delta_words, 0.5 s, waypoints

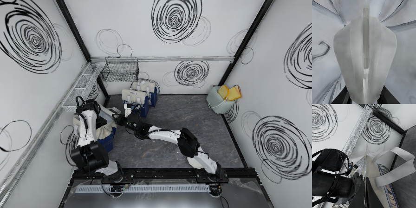R -275 622 422, -88 1 48, 23 88 41, 3. L -374 697 354, -17 99 0, 48 8 87, 40. Camera 900, 0 77 64, 100 0 0

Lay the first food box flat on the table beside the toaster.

R right 4 up 6 away 5 cw 2 close 3 L right 22 up 77 away 1 tipaway 17 cw 2 tipleft 2 close 6
